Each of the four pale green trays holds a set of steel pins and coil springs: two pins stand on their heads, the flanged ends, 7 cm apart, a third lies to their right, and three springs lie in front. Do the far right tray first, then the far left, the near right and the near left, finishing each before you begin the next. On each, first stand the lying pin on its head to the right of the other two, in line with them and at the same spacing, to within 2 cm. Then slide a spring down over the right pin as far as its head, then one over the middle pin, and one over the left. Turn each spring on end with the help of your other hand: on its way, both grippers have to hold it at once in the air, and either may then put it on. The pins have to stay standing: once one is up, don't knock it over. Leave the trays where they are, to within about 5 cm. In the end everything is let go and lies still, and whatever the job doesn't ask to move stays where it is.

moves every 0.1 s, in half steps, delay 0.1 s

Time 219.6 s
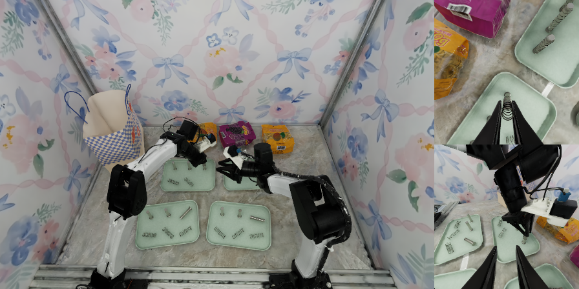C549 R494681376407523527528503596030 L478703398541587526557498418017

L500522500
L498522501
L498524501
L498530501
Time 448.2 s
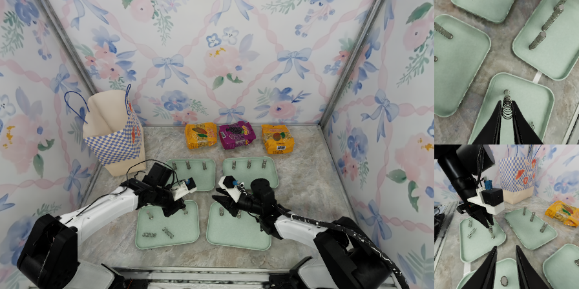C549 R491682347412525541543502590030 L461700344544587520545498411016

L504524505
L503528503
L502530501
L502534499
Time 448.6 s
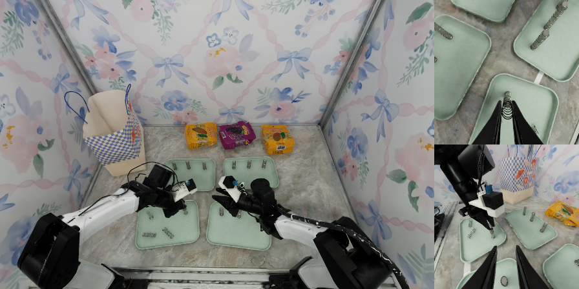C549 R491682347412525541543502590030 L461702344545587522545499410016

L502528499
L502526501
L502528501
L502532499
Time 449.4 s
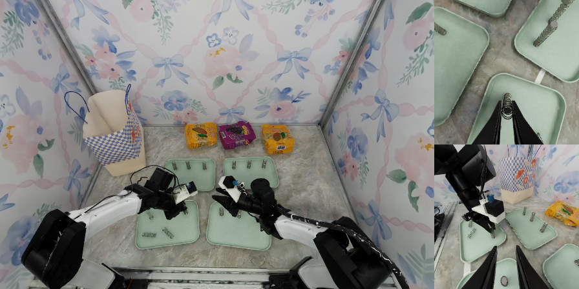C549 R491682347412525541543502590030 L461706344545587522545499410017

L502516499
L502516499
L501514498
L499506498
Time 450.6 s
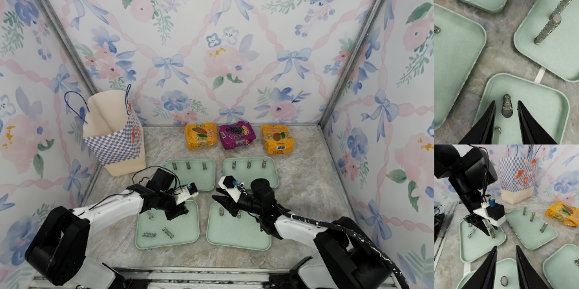C549 R491682347412525541543502590030 L461708344544587520543499410035

hold
hold
hold
R500500500542490479500 L499478498
R500500500582478461500 L500456500
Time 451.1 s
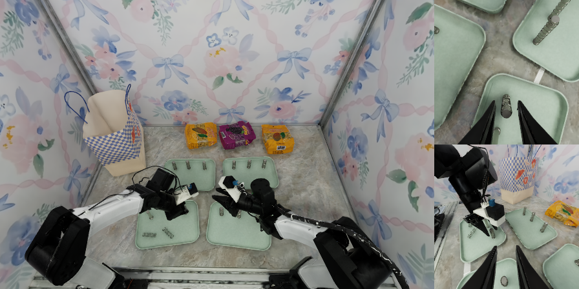C549 R491682347412525541543500590030 L461708344545587519543498410035

R500500500617470444500 L500434500500506500500
R500500500635464436500 L499418504504514499500
R500500500644462432500 L491420492504530501500
R502500501648462430500 L482434480503542503500
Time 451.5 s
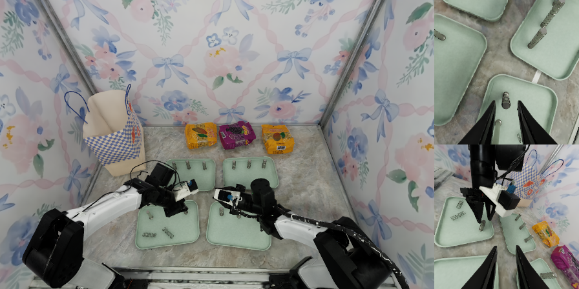C549 R491682347413525541524448582030 L462701344545588517539498408035

R500500500650460428500 L471450465501552504500
R500500500652460427500 L465460454501558504500
R500500500609470446500 L463470446501560504500
R500500500569482467500 L462474444503562503500
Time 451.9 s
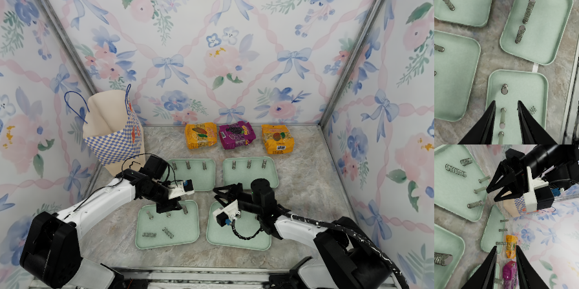C549 R491681347412525541487405529030 L457695341546589507518498402035

R500500500535490483500 L462478444502564501500
R499502498518496490500 L461478447504564501500
R500502500509498495500 L461482447502564501500
R500502500505498496500 L463488446502566501500
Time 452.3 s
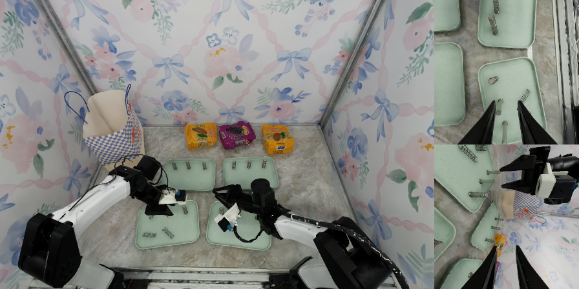C549 R491681347413525542476403508030 L451694335544589494490499401035

L464500448501566502500
L464512450501564502500
L471524459499560502500
L477532465497554503500
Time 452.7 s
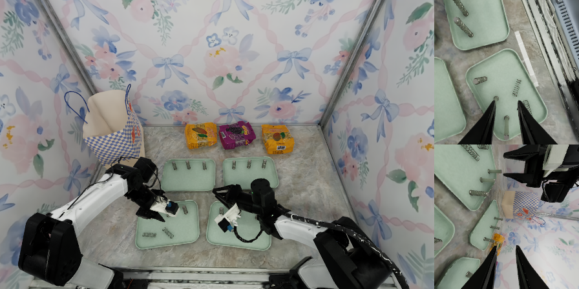C549 R491681347413525542475403505030 L446694329541590484461501408035

L479536471495546506500
L482526474493532506500
L484522475493522506500
L485520477493516506500
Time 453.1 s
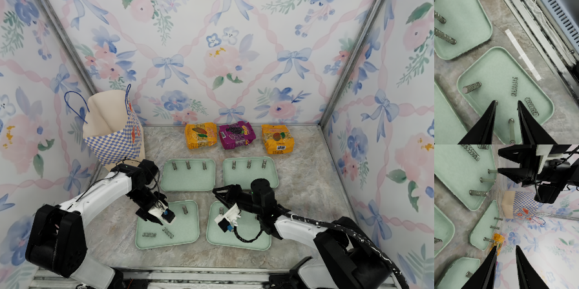C549 R491681347413525542475403505030 L445698328537590477443503418035

L487524479493514506500
L488526481493512506500
L489526484493512506500
L490526488495510506500
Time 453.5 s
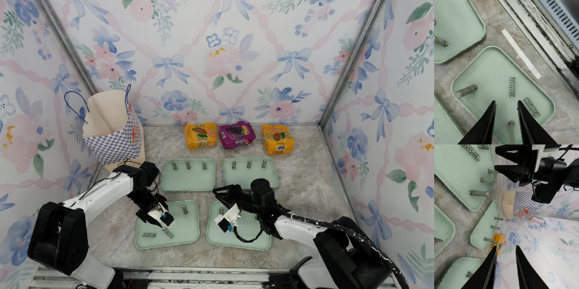C549 R491681347413525542475403505030 L444701327535590474438502421035

L490520488495508506500
L490514488495506506500
L490508488495504506500
L492508488495502506500
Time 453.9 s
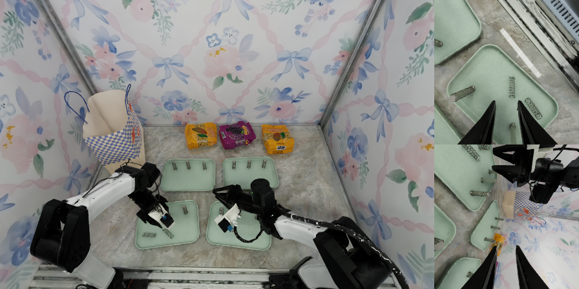C549 R491682347413525541475403506030 L444702327534590474436502423035

L492506488495502506500
L492506488493502506500
L492506488495502506500
L494504487495502504500
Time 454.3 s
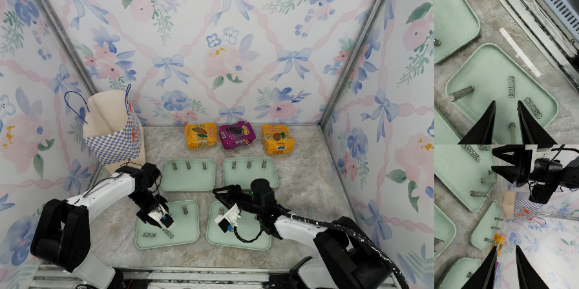C549 R491682347412525541475403506030 L443703327533591473436501424035

L497500489
L498498492
L498498494
hold
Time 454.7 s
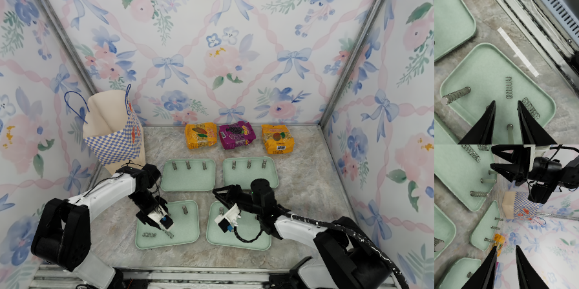C549 R491682347412525541475403506030 L443704326532591472435499424035

hold
hold
hold
hold
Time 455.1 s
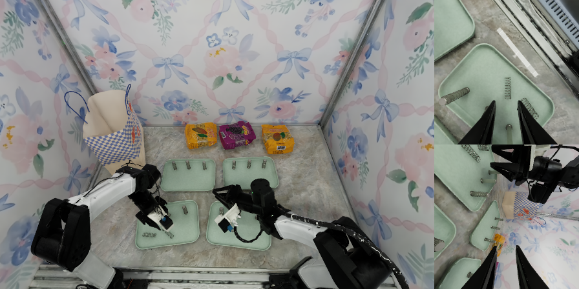C549 R491682347412525541475403506030 L443703325531590471435498424035

L500520500500498500495
L498536499500498500495
L496548499
L498536507
L502530514508498498500
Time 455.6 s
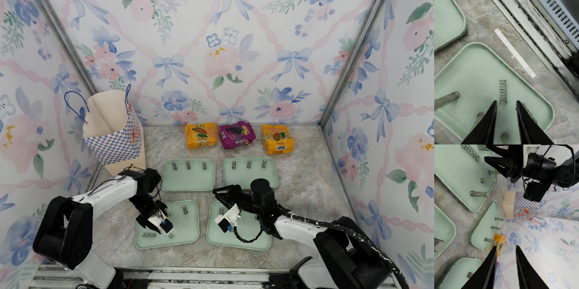C549 R491682347412525541475403506030 L442708322530590468435495424031

L503526518510498497500
L503528516508498498500
L500528515506498498500
L502526514506498498500
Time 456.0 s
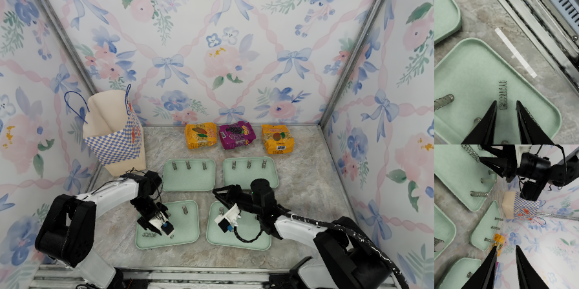C549 R491682347412525541475403506030 L442712323531590469435496424031

L502524514506498498500
L502522514506498498500
L500520515506498498500
L502514512506498498500
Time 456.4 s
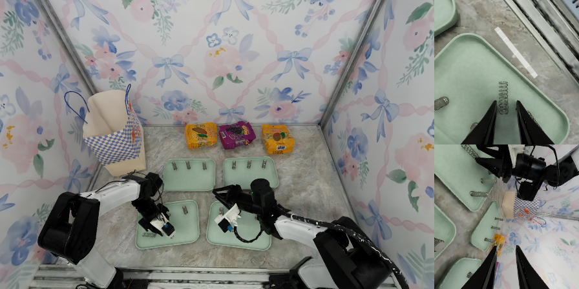C549 R491682347412525541475403506030 L442715323531590469435496424031

L502510512
L501506510
L499506511
L500506508
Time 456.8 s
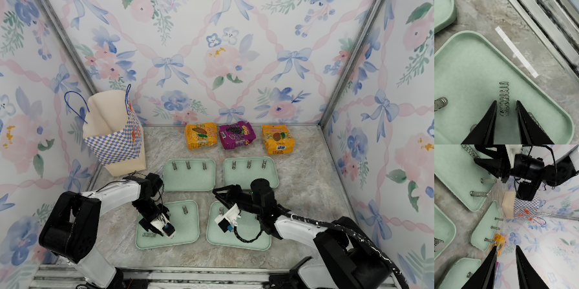C549 R491682347412525541475403506030 L442716323531590470435497424031

L500504508
L500504508
L500502506
L499502504
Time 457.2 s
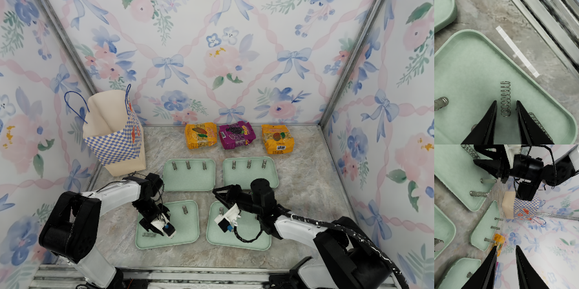C549 R491682347412525541475403506030 L442716324532590471435498424031

hold
hold
hold
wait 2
L499500498500500500469
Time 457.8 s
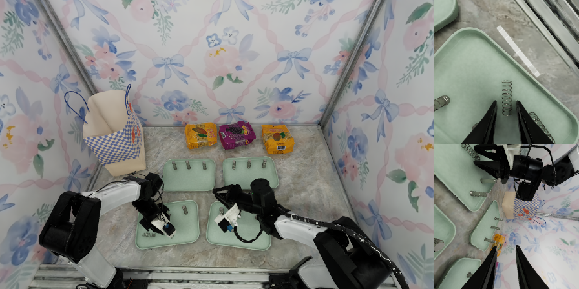C549 R491682347412525541475403506030 L442716324532590472435499424031

L499500498500500500469
L499500498500500500484
L499500498500500500484
L499498498500500500485
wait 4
L499474498
L499448498
L500428500498498501490
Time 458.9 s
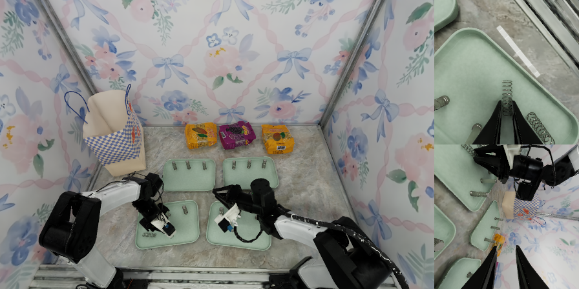C549 R491682347412525541475403506030 L442716324532590471435498424016

L502414508
L504418507498480499490
L502426499491464498490
L506430500486450496490
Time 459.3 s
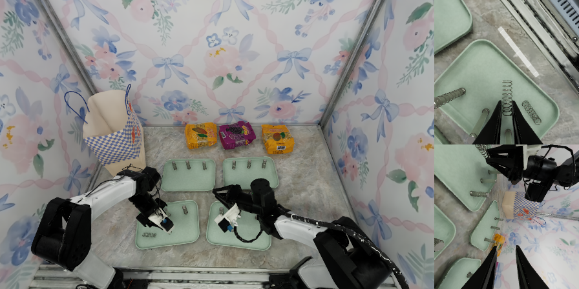C549 R491682347412525541475403506030 L442706325532591473438498422016

L515430508488444493490
L525430515487442491490
L531430520488440489490
L537434526488440489490
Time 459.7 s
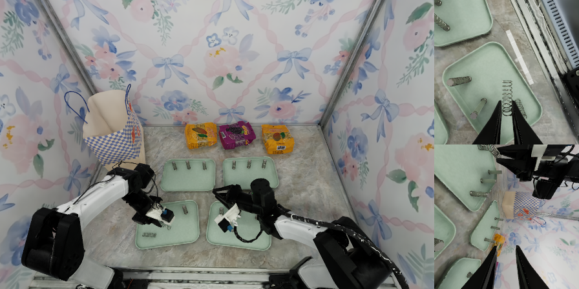C549 R491682347412525541475403506030 L442699325538589476460493409016

L541438532488438489490
L545444539488438489490
L549448544490438488490
L555452550494438487490
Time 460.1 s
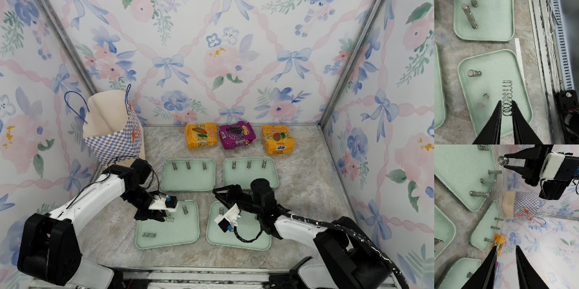C549 R491682347412525541475403506030 L446693328545587482488486402016

L558454554496440487490
L559454557498440486490
L560452561500440485490
L561450563500438485490
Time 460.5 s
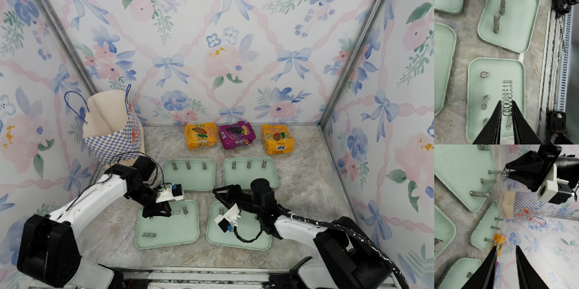C549 R491682347412525541475403506030 L451691332549587489516479404016

L559448566502438485490
L558448568502438487490
L555448571505438488490
R483498507502500506505 L555448573505438488490
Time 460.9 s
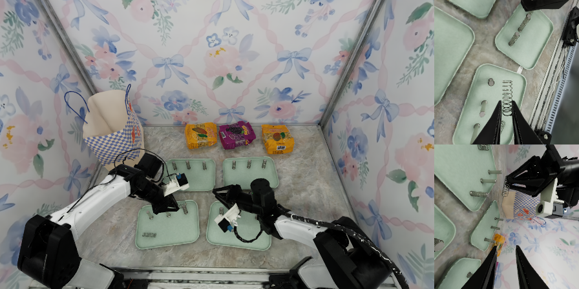C549 R491682347412525541475403506030 L458689336552586498543472414016

R467496514505500511505 L553448574505438488490
R449494524507502515508 L553450574505436488490
R435484528512502519506 L553452574503436489490
R434474532515504521507 L542460563505452490490
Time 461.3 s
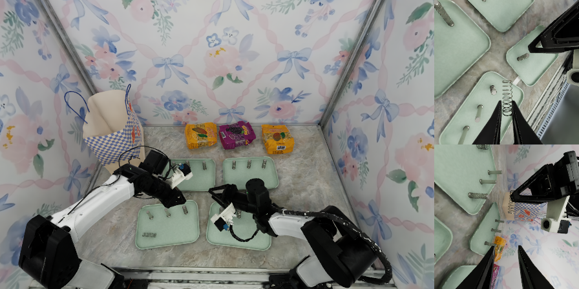C549 R486684349412524540477403507038 L464686342551585509565469431016

R445470533515506521500 L530466552508470491490
R460472527512506519500 L521470542510484493490
R469474522508506514500 L519470536513492494490
R472480517507504508500 L521470534515496493490
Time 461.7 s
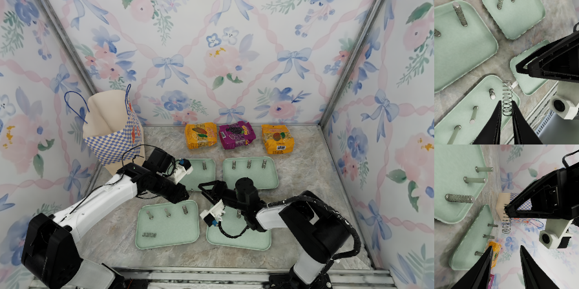C549 R477683353410516541484401503044 L466685345550586514574467442016

R474484512504504507500 L520470532515498493490
R478492511 L518476526513498494490
R487500506 L513484517509500495490
R487498506 L507494508
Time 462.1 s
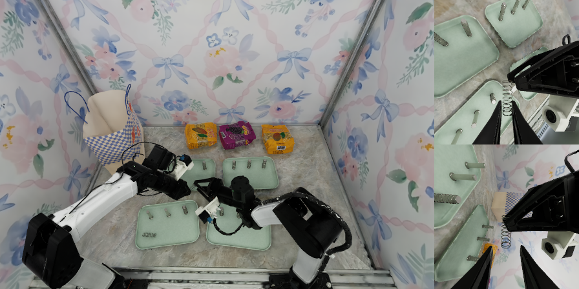C549 R474682355410513541486401500044 L468682349551584519575468442016

R485494505 L503498503
R481494506
R483498505
R490502503
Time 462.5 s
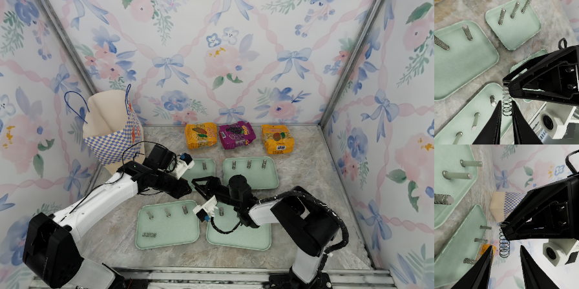C549 R472680356410511542487401499044 L468682350552583521575468442016

R494506502
R498508501
R498508499
R498506499
R498508499
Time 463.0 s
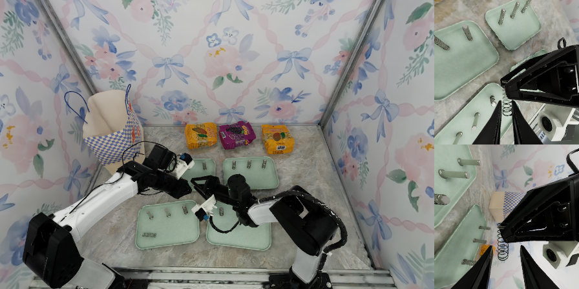C549 R471680357410511542488401499044 L468682350552583521575468442016

R498506499
R498506501
hold
hold
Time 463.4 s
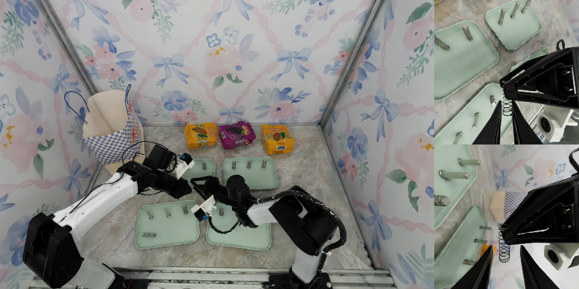C549 R471681357410511543488401500044 L468682350552583521575468442016

hold
hold
hold
R499500498500498500460
R499500498500498500460
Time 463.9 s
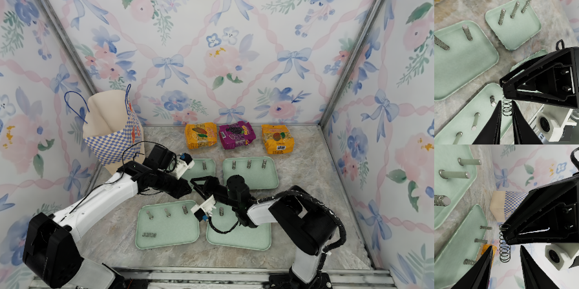C549 R471681357410512543487401500033 L468682350552583521575468442016

R499500498500498500477
R500498500502500499484
R500498500502500499484
R500498500502500499484
L499502498500500500517
L499500498500500500517
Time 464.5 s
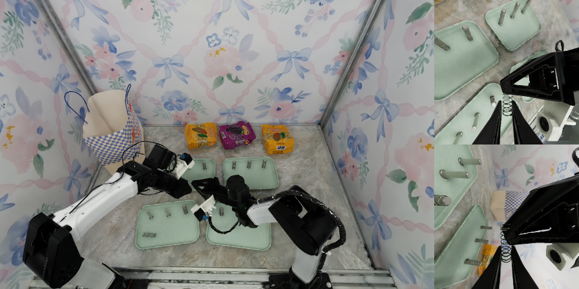C549 R471681357411512543487401501016 L468681350552583521575468442017

L499500498500500500515
hold
hold
hold
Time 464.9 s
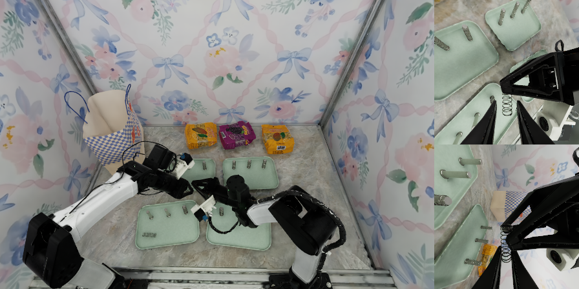C549 R471681357411512543487401501016 L468681350552583521575468441032

R500498500465504517490 L498492501
R500498500429508534490 L496482501
R500498500400510549490 L497472509
R500498500383512556490 L499462517
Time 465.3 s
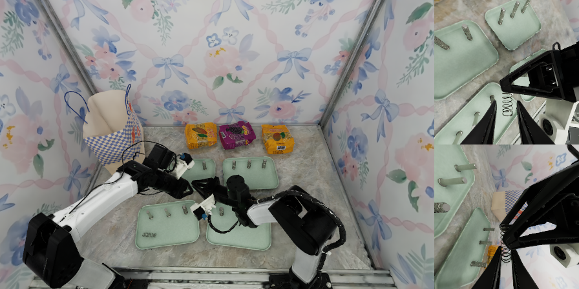C549 R471681357411512543495402517016 L468680349552583520575468442032

R500498500376512560490 L501466525
R500498500380512559490 L503480524
R500498500405510545490 L501496516494500502500
R500498500411510544490 L498504515494500502500
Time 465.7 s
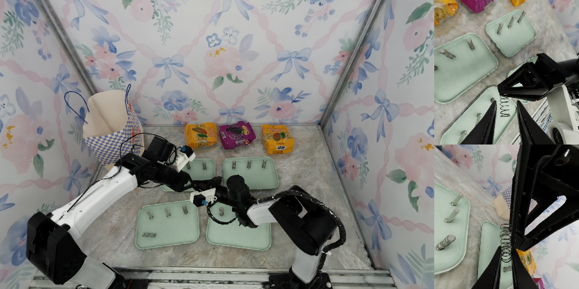C549 R471681357411512543521426564016 L470674353553582522574469440032

R500498500418508539490 L499504517
R500498500418508539490 L502500520
R500498500436506532490 L501500518
R500498500425508537490 L501502516
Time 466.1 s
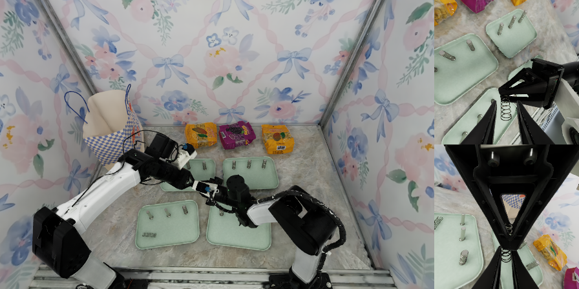C549 R471681357411512543535459584016 L471674355552583521574468440032

R500498500411510544490 L501506518
R500498500422508538490 L501506516
R500498500447506526490 L498506515
R500498500469502516490 L498504513
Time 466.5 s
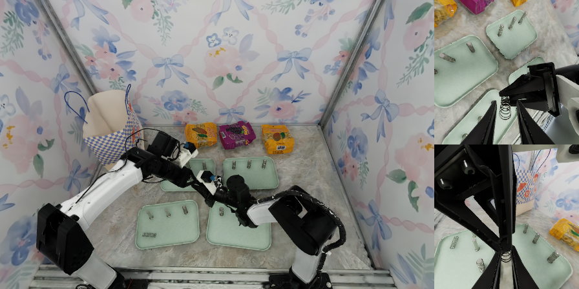C549 R471682357411512543543497590016 L472674356552583520574468440032

R500498500484502509490 L497502511
R500498500489500505490 L497502511
R500498500493500504490 L497502509
L497502509
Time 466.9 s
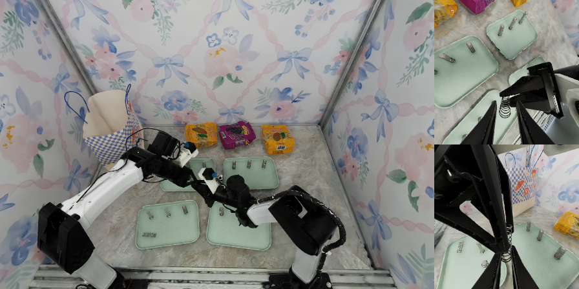C549 R471682357411512543544506589016 L472675357552583520574468440032

L497502509
L498502507
L499502502
hold
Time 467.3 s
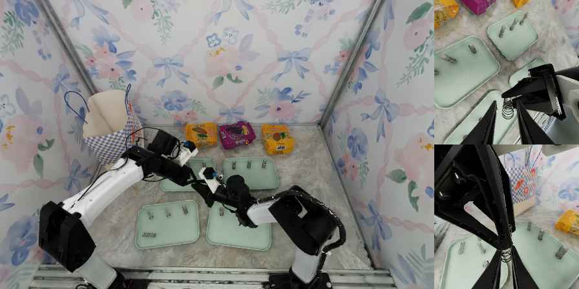C549 R471682357411512543544509589016 L472675358552583520574468441032

hold
hold
L500500500500500500467
L500500500500500500467
L498500501501500502484
